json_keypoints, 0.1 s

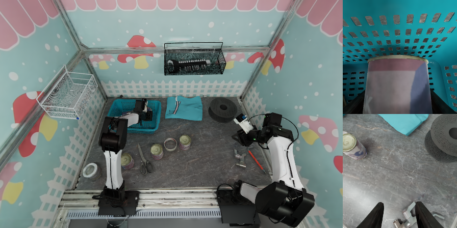R 266 -317 208, 51 36 -78, 57 -82 0, 41. L 534 218 37, 64 -9 -77, -13 -99 1, 74. Camera -118 42 881, 62 -1 -79, -1 -100 1
{"right": {"points": [205.4, -359.8, 302.1, 248.6, -291.9, 208.1, 283.6, -341.7, 207.9]}, "left": {"points": [457.8, 228.6, 129.2, 528.3, 171.8, 37.6, 540.3, 264.7, 37.0]}}

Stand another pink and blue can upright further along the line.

{"right": {"points": [208.9, -355.5, 307.6, 238.8, -269.4, 214.5, 297.2, -352.6, 211.8]}, "left": {"points": [457.8, 227.8, 142.6, 530.3, 191.2, 50.5, 537.1, 243.6, 50.1]}}
